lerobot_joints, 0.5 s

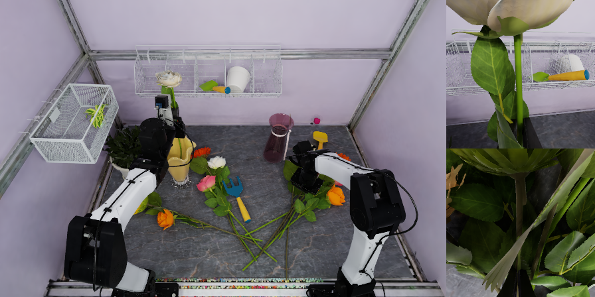R joints 12 110 75 -48 9 50, 369 -252 28, 14 -13 -98, -63 -78 2, 4. L joints -10 84 62 21 -3 0, 478 224 342, 99 -14 -1, -14 -99 2, 4. Camera -139 64 889, 64 0 -77, 0 -100 0
{"right_j1.pos": 12.2, "right_j2.pos": 110.2, "right_j3.pos": 74.7, "right_j4.pos": -48.1, "right_j5.pos": 9.4, "right_j6.pos": 50.1, "right_grip.pos": 5, "left_j1.pos": -10.2, "left_j2.pos": 83.6, "left_j3.pos": 62.2, "left_j4.pos": 21.2, "left_j5.pos": -2.7, "left_j6.pos": -0.5, "left_grip.pos": 5}

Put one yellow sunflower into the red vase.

{"right_j1.pos": 12.2, "right_j2.pos": 110.2, "right_j3.pos": 74.7, "right_j4.pos": -48.1, "right_j5.pos": 9.4, "right_j6.pos": 50.1, "right_grip.pos": 0, "left_j1.pos": -10.0, "left_j2.pos": 84.6, "left_j3.pos": 61.3, "left_j4.pos": 22.8, "left_j5.pos": -2.4, "left_j6.pos": -0.5, "left_grip.pos": 0}
